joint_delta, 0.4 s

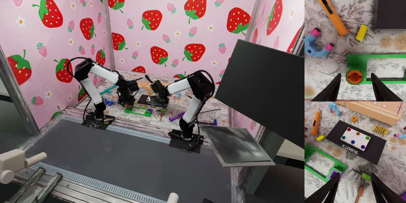R joints 63 74 36 -17 21 26, 196 -56 83, 56 32 -76, 50 -87 0, 71. L joints -54 72 35 -44 -13 -55, 150 159 37, 27 0 -96, 3 -100 1, 67. Camera -871 -350 872, 78 25 -58, 30 -95 0

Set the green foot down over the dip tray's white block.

R500500500500500500499 L514514483527505512499
